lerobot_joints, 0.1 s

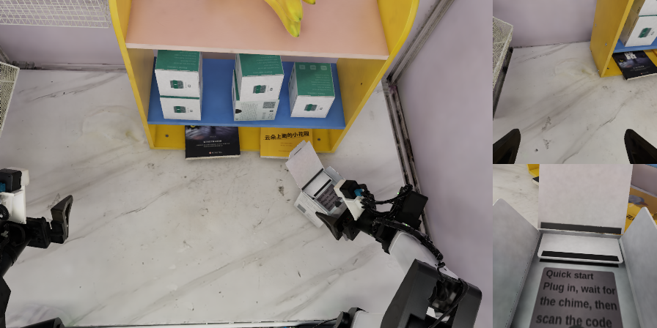R joints -27 85 32 -9 -55 -60, 305 -301 74, 61 61 -51, 73 -68 5, 84. L joints 14 38 42 -36 20 12, 257 304 243, 87 -14 -48, -16 -99 0, 94. Camera -4 -15 950, 42 -8 -90, -3 -100 8
{"right_j1.pos": -27.3, "right_j2.pos": 84.9, "right_j3.pos": 31.8, "right_j4.pos": -8.6, "right_j5.pos": -55.3, "right_j6.pos": -60.2, "right_grip.pos": 89, "left_j1.pos": 14.4, "left_j2.pos": 38.2, "left_j3.pos": 42.3, "left_j4.pos": -36.0, "left_j5.pos": 20.5, "left_j6.pos": 11.7, "left_grip.pos": 100}

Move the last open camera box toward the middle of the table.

{"right_j1.pos": -27.4, "right_j2.pos": 85.1, "right_j3.pos": 31.2, "right_j4.pos": -11.0, "right_j5.pos": -54.6, "right_j6.pos": -60.2, "right_grip.pos": 100, "left_j1.pos": 14.4, "left_j2.pos": 38.2, "left_j3.pos": 42.3, "left_j4.pos": -36.0, "left_j5.pos": 20.5, "left_j6.pos": 11.7, "left_grip.pos": 100}
